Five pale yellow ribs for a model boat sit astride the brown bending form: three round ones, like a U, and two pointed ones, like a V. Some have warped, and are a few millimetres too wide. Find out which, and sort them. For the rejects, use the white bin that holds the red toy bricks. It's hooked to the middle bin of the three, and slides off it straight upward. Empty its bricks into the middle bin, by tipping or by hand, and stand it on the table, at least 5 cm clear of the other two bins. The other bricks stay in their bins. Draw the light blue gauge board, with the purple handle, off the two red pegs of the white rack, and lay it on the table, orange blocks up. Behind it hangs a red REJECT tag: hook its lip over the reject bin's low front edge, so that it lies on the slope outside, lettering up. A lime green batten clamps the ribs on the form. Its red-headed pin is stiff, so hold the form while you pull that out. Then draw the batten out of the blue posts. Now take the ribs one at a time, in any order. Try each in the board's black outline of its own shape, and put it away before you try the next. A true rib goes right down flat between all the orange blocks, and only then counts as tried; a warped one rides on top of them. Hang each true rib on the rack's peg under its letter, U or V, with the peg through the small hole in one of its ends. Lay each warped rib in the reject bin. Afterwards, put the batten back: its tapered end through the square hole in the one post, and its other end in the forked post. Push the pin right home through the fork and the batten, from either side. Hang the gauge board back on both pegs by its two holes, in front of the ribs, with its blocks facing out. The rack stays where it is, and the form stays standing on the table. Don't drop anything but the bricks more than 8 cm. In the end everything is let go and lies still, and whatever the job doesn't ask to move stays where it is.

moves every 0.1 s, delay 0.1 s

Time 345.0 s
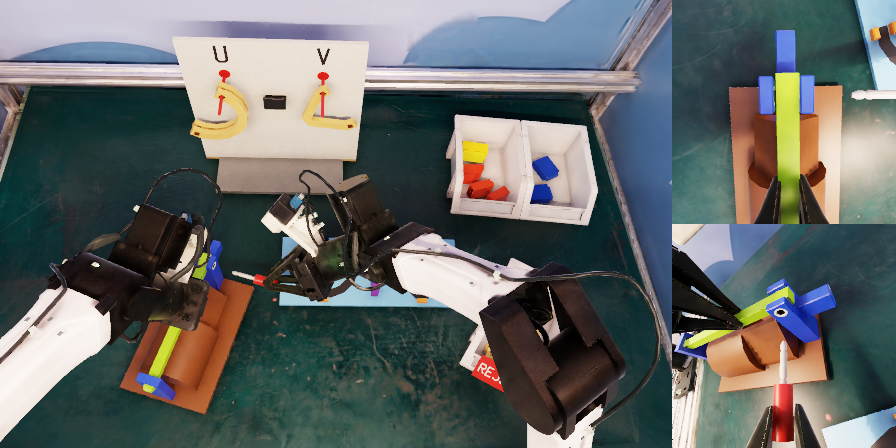C561 R481691331414551491524556579013 L452690323510594533596500472013

R488494502
R487495501
R488497501
R489499501
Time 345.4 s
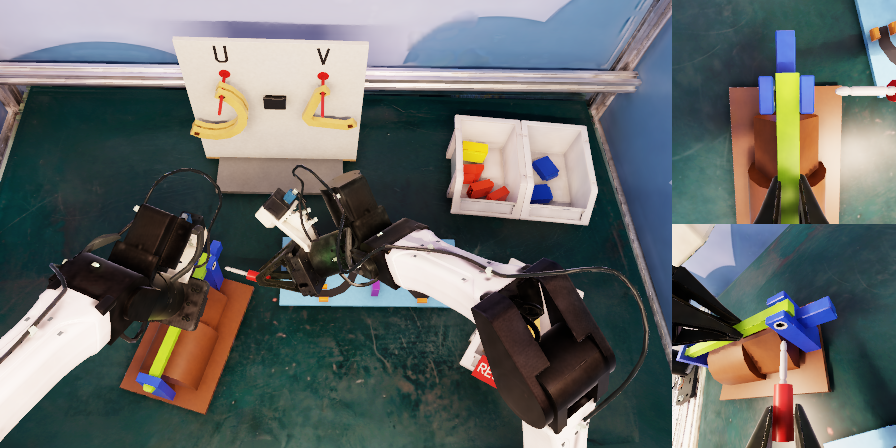C561 R478690332413549490523557579013 L452690323510594533596500472013

R492499501
R494498500
R496498500
R497498500
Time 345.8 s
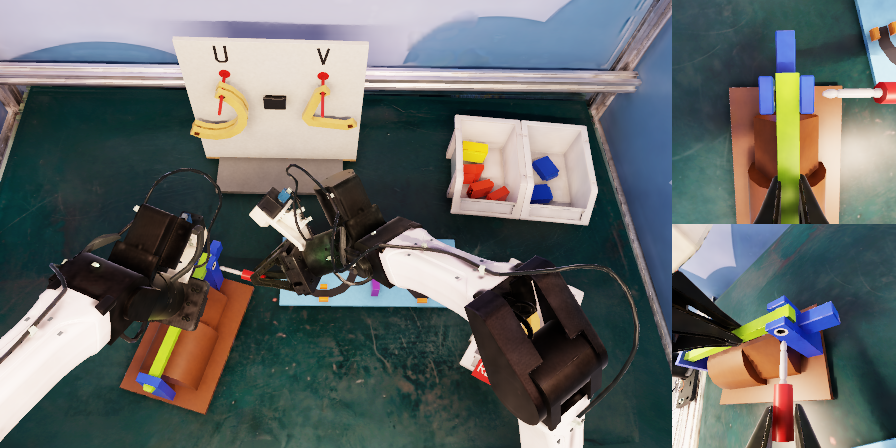C561 R476690333413549490523557579013 L452690323510594533596500472013

R497498500
R497498500
R497498500
R498499500
hold
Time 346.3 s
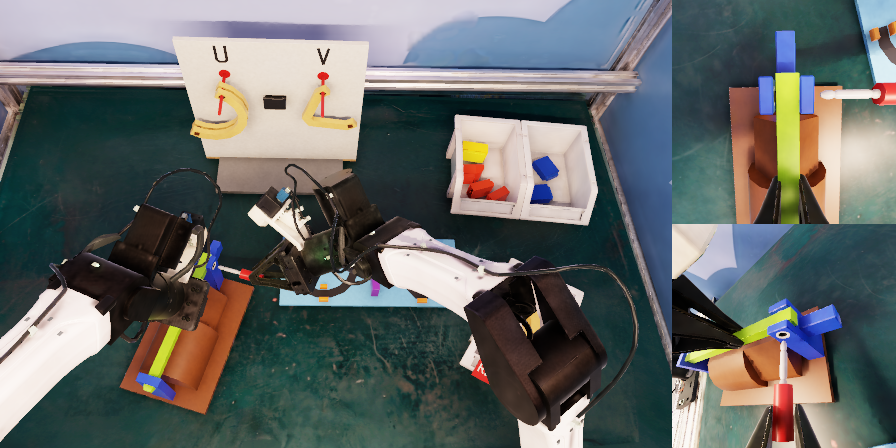C561 R476690333413549490523557579013 L452690323510594533596500472013

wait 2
R499500500
hold
R498500500
R498500501
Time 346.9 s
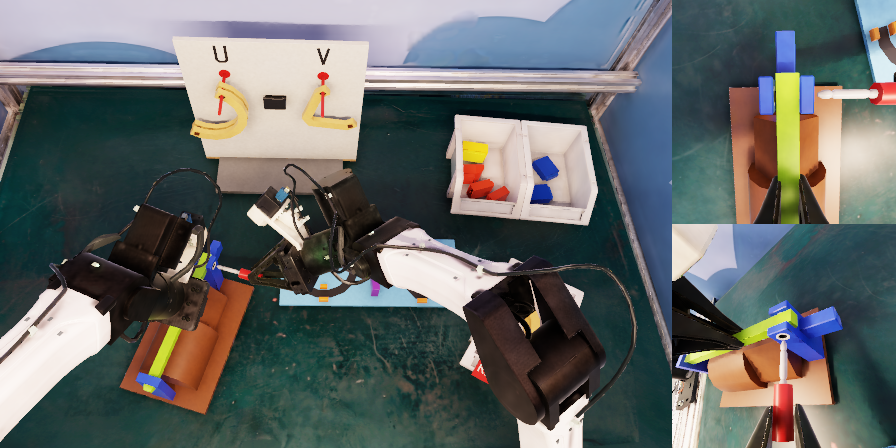C561 R475690333413548490523557579013 L452690323510594533596500472013

R497499501
R497499501
R497500501
R497500501
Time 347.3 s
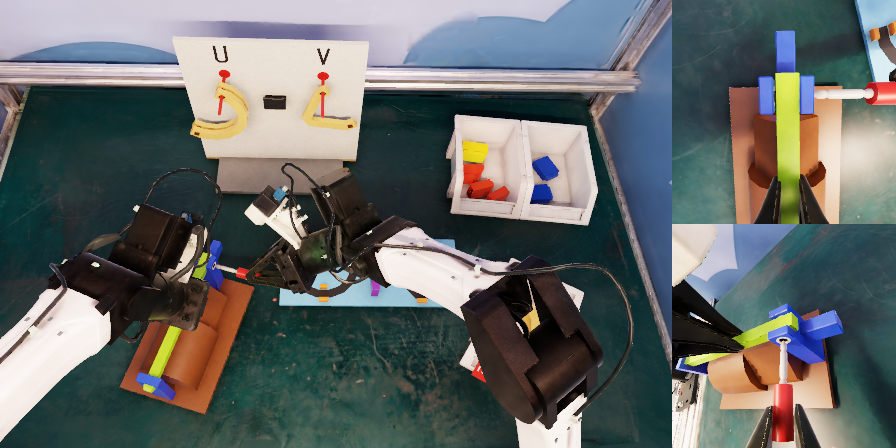C561 R475689333413548490522557579013 L452690323510594533596500472013

R498501501
R498501501
R498500500
hold
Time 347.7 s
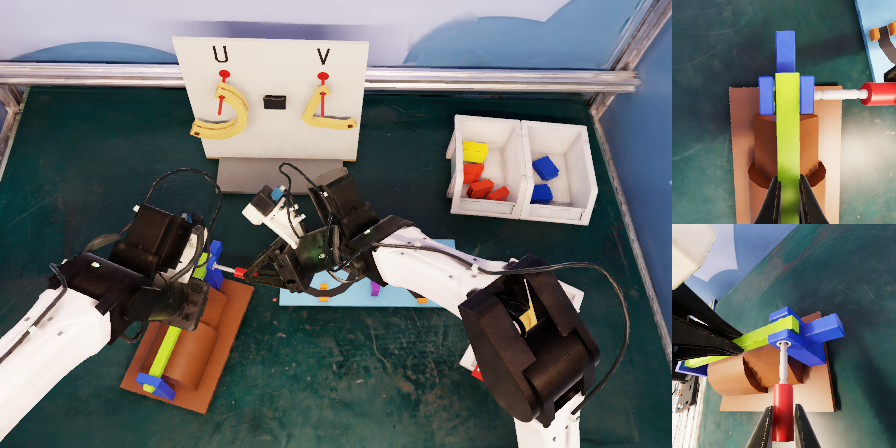C561 R474690333413548490522557579013 L452690323510594533596500472013

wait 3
R498500502
R496500503
R494500503
R493499503
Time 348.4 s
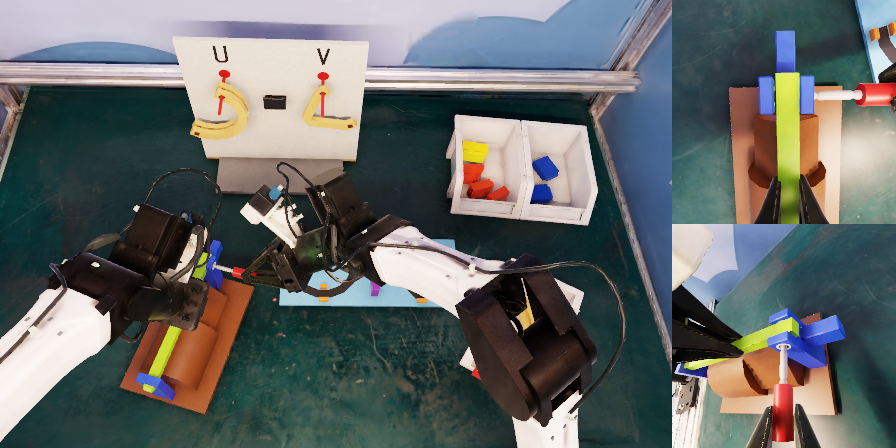C561 R473690334413548489522558579013 L452690323510594534596500472013

R492499503
R491499503
R490500503
R490499503
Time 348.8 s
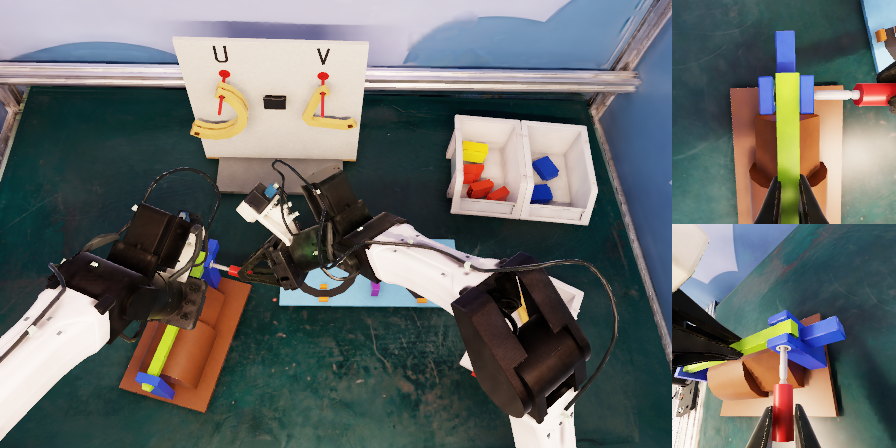C561 R471690334413548489522558578013 L451690324508594534596501473013

R490499503 L502501499
R491500502 L502500499
R493500502 L503500500
R494500502 L503500499
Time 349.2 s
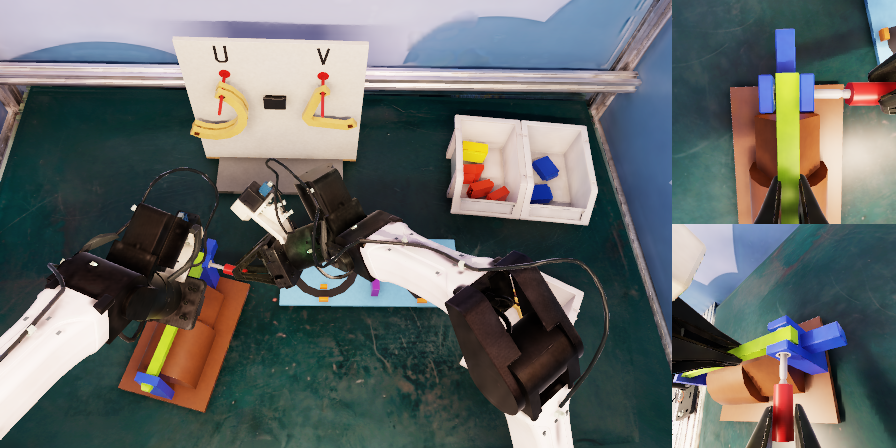C561 R469690335413548489522559578013 L451690324508594534596501474013

R494500502 L504500499
R495500502 L504500499
R500500500500500500490 L504500499
L504500499
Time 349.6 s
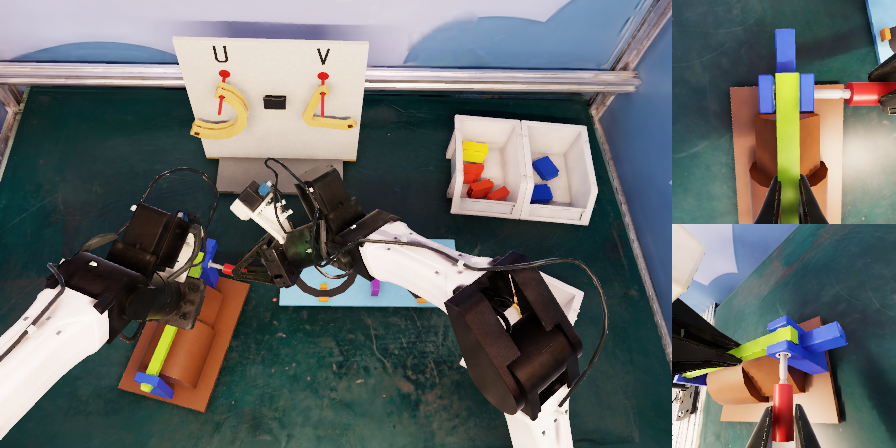C561 R469690335413548488522559578013 L451690324508594534597501474013

L503500500
L503500500
R498500501 L503500499
R495500501501499500490 L503500500
R493500502 L503500500
R492500503 L503500500
R491500503502498500490 L503500500
R492500502 L502500500
